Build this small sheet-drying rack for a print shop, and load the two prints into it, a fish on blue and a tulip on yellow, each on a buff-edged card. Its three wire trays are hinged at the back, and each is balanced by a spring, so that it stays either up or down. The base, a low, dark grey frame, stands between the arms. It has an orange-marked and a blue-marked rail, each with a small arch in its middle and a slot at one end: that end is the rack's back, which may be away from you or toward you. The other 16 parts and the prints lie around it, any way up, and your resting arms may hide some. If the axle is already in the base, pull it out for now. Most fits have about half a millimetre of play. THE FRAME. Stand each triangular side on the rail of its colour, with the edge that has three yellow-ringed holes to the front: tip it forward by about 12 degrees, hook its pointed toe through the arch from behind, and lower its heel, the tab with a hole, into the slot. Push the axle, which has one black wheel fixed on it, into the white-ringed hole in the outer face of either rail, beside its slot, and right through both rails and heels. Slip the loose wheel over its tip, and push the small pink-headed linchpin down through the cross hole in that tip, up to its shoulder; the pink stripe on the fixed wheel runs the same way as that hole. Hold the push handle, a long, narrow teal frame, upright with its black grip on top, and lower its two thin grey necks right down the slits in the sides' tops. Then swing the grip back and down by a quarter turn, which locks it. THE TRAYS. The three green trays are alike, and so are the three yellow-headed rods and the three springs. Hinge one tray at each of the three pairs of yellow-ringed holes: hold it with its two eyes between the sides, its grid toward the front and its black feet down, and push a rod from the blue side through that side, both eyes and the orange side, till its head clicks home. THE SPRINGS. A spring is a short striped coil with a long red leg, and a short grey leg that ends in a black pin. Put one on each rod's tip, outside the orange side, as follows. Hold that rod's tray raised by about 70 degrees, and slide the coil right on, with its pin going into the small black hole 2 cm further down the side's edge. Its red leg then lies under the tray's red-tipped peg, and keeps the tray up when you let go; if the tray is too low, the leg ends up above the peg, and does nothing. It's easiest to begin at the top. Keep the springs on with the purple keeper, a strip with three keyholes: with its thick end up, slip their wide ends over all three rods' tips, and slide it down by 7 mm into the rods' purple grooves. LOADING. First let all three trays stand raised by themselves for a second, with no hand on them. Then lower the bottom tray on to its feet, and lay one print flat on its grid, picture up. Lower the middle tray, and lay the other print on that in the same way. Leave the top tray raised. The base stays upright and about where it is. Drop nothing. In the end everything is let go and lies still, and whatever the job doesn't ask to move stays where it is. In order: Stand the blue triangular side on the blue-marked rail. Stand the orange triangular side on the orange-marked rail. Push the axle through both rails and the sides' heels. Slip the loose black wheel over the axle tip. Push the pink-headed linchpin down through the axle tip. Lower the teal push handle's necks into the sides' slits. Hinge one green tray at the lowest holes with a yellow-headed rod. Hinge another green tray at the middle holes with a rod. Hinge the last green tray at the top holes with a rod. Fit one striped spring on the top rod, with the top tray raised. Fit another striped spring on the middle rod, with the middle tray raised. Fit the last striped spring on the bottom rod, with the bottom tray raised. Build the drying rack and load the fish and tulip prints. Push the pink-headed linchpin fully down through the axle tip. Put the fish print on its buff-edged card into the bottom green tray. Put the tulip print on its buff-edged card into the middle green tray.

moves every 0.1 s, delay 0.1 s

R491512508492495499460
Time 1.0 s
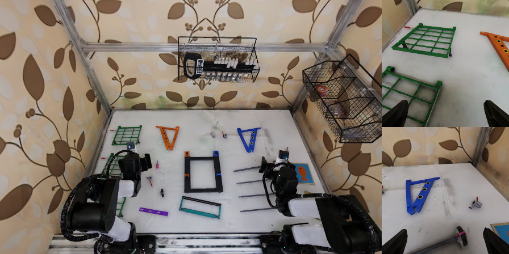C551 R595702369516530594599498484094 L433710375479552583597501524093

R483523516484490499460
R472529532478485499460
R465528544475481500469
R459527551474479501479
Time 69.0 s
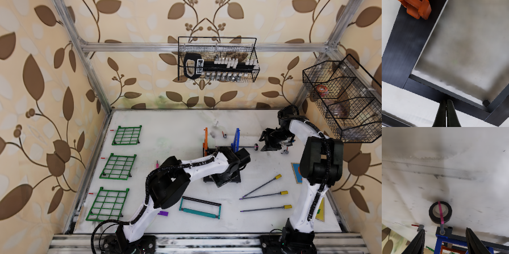C551 R589712394465592518499519402050 L534718349500599516587492549001

L499538507
L499539507
L499540507
L499541507
L499542507
L499542507
L499543508
R497505507501501500500 L499544508
R495511515502501500500 L499544508
R492519517 L499545508
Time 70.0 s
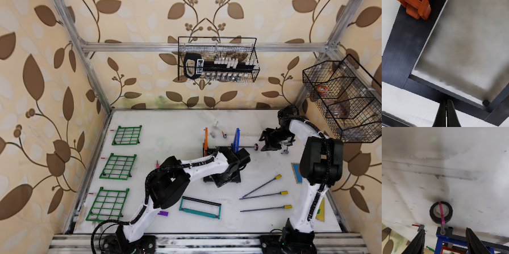C551 R589711395465592520498521402050 L534718349501599516587492548001

R490529515 L499546508
R488536505496499501500 L499546508
R486537497494498501500 L499546508
R488529495494498501500 L499547508
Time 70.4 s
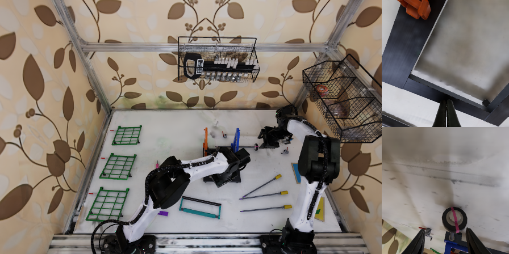C551 R588715400466591523498523403050 L534718349501599516587491548001

R491524493494499501500 L499547508
R492523492494499501500 L499548508
R492522492494499501500 L499548508
R492522492494499501500 L499548508
R492522491494499501500 L499548508
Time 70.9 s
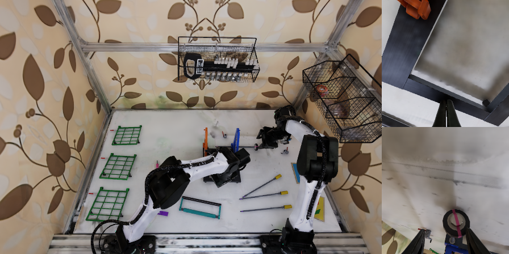C551 R587716400465591523498524403050 L534718349501599516587491548001

R493521492494499500500 L499549508499499503500
R493520492494499500500 L499549509499499503500
R494520492495499500500 L499549508
R495517493496499501500 L499549509
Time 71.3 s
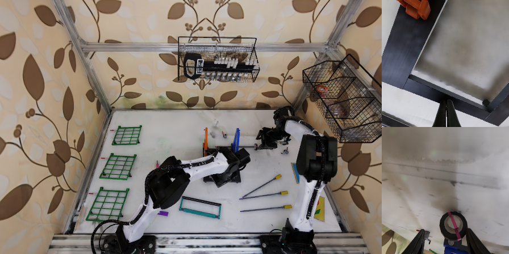C551 R586718399465592520498521402050 L534718349501599516587491548001

R497510496 L499549509499499503500
R500498501 L499549509499498503500
R501493503 L499550509499498503500
R501494502 L499549509499498503500
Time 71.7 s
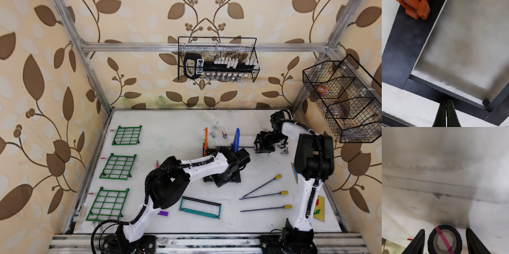C551 R585722398465592517499518402050 L534718349501599516587491548001

R501494501 L499549509499498503500
R504484505503501500495 L499549509499498503500
R507473509506501500495 L499549509499498503500
R506474509506501500495 L499550509499498503500
R504475507506500500495 L499550509499498503500
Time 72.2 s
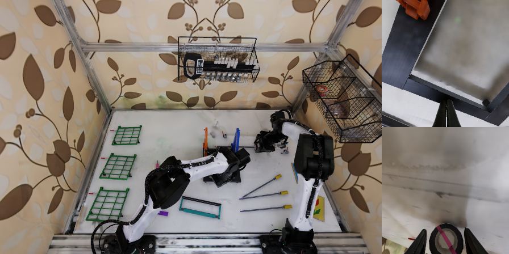C551 R585720398465592519499519402044 L534718349501599516587491548001

R503480505504500500495 L499549509499498503500
R504484505504501500495 L499549509499498503500
R504484506504501500495 L499550509499498503500
R504484507504501500495 L499550509499498503500
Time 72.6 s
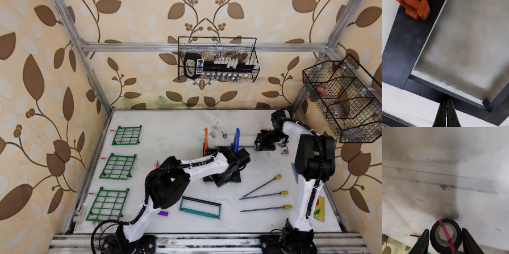C551 R585720398465592518499519402038 L534718349501599516587491548001

R504485507505500500495 L499550509499498503500
R504485507505500500495 L499549509499498503500
R503486508505500500495 L499550509499498503500
R503486508505500500509 L499549509499498503500
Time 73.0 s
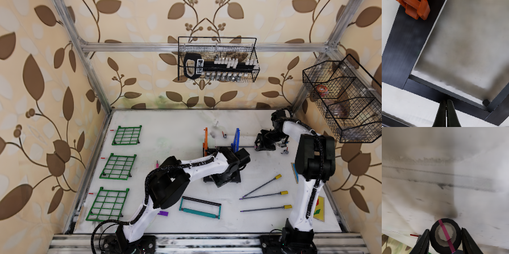C551 R585720398465592517498518402038 L534718349501599516587491548001

R503487508505500500500 L499549509499498503500
R503490507504500500500 L499549509499498503500
R502493506504500500500 L499550508499498503500
R501497505503500500500 L498549508499498503500
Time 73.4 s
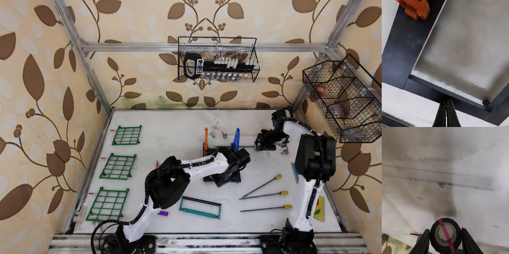C551 R585719397465592518499518402038 L535718349501599516587491548001

R501500503502501500500 L498550508499498503500
R500503502501501500500 L498550508499498503500
R500506501500501500500 L498549508499498503500
R497507500 L498550508499498503500
R494507500 L498550507499498503500
R491508500 L498550508499498503500
R488508500 L498550507499498503500
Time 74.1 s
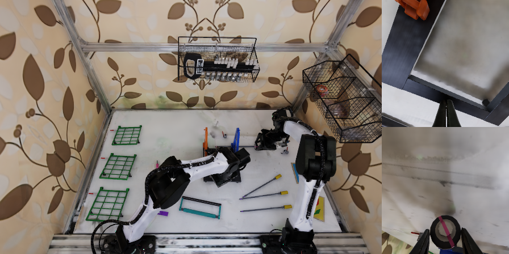C551 R586718398465592519499520402038 L535718349501599517587491548001

R486510499 L498550507499498503500
R484519496495500501500 L497549507499498503500
R481530489491500501500 L497549507499498503500
R478534485489499501500 L498550507499498503500
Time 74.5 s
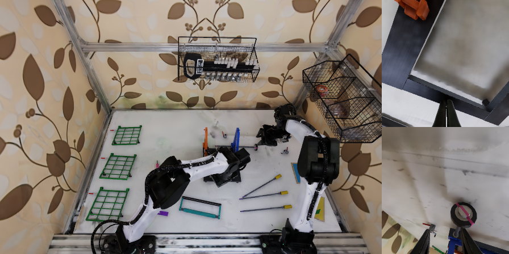C551 R586712402465590528497529404037 L535718349501599517587490548001

R477535484488499501500 L497550507498498503500
R478535483488499501500 L497550507498498503500
R479535483488500500500 L498550507498498503500
R479535483488499500500 L497550507498498503500
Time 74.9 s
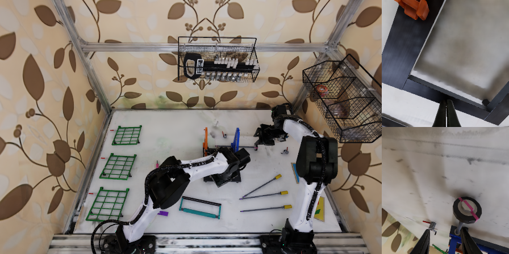C551 R582711402464589528497529404037 L535718349501599517587490548001

R482536482488499500500 L497550507498498503500
R486536482488499500500 L497550507498498503500
R489536482488500500500 L497550507498498503500
R490536482488500500500 L497550507498498503500
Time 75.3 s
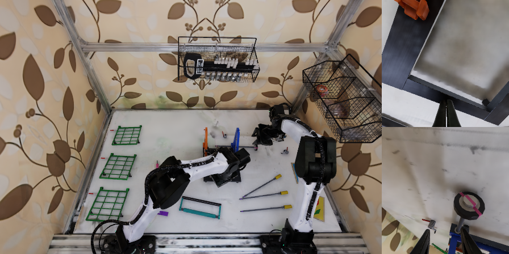C551 R580711402464589527498529404037 L535718349501599517587490548001

R490536482488500500500 L498550507498498503500
R490536482488500499500 L497549507498498503500
R491535482489499499500 L497550507498498503500
R494533484490499499500 L497550507498498503500
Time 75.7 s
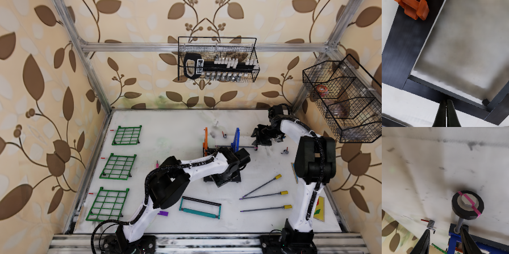C551 R578714401464590524498525403037 L535718349501599517587490548001

R498525489492500499500 L497550507498498503500
R501511495496501499500 L498550507498498503500
R502501499 L497550507498498503500
R501498500 L497550507498498503500
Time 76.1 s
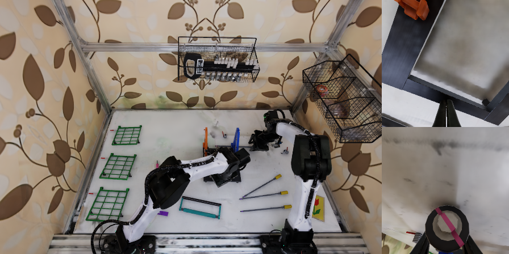C551 R577721398464592518498519402037 L535718349501599517587490548001

R500497500 L498550507498498503500
R500497500 L498550507498498503500
R500497500 L497550507498498503500
R500497500 L498550507498498503500
R500497500 L497550507498498503500
R500497501 L498550507498498503500
R500497501 L497550507498498503500
